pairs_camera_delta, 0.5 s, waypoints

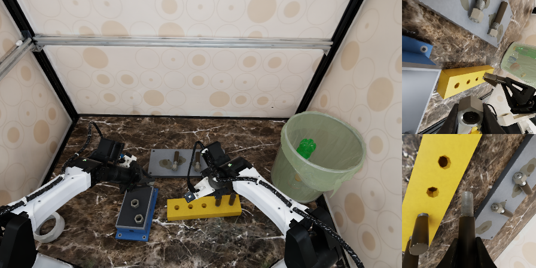R 30 181 834, -22 33 92, -51 -84 18, 21. L -184 169 820, 70 32 64, 61 -73 -31, 26. Camera 881, 3 -65 -76

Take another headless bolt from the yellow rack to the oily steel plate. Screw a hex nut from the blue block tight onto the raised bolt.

R: position x=-21 y=-38 z=-6 rotation rx=+6.4 ry=-17.4 rz=+8.8 grip=-7 | L: position x=+16 y=-32 z=-22 rotation rx=+3.5 ry=+7.2 rz=-13.7 grip=-6
